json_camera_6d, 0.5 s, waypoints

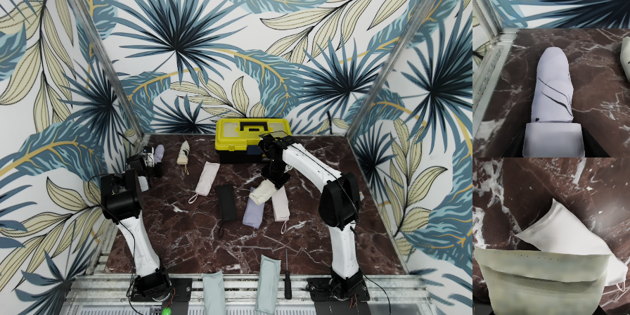R 154 114 911, 0 62 78, 68 57 -45, 52. L -396 34 1072, -2 -33 94, 100 -2 2, 52. Camera 881, 1 -62 -78
{"right": {"position": [0.154, 0.114, 0.911], "rotation": [0.732, -0.533, 0.424, 0.681, 0.575, -0.454], "gripper": 0.052}, "left": {"position": [-0.396, 0.034, 1.072], "rotation": [-0.010, -0.944, -0.331, 1.000, -0.018, 0.020], "gripper": 0.052}}

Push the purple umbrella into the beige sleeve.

{"right": {"position": [0.154, 0.114, 0.911], "rotation": [0.732, -0.533, 0.424, 0.681, 0.575, -0.454], "gripper": 0.013}, "left": {"position": [-0.345, 0.035, 0.988], "rotation": [0.051, -0.942, -0.333, 0.996, 0.073, -0.052], "gripper": 0.010}}
